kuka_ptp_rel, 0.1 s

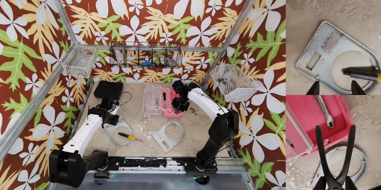R joints 21 100 90 -75 4 50, 316 -191 163, 9 -4 -100, -50 -87 -1, 24. L joints -10 66 50 -53 3 7, 244 254 135, 32 -11 -94, -32 -95 0, 45. Camera -127 65 865, 63 -1 -77, 0 -100 1

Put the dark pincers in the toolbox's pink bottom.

R: PTP_REL {A1 -2.48, A2 4.49, A3 3.14, A4 1.03, A5 -1.60, A6 -6.64}
R: GRIP(0.0)
L: GRIP(46.4)
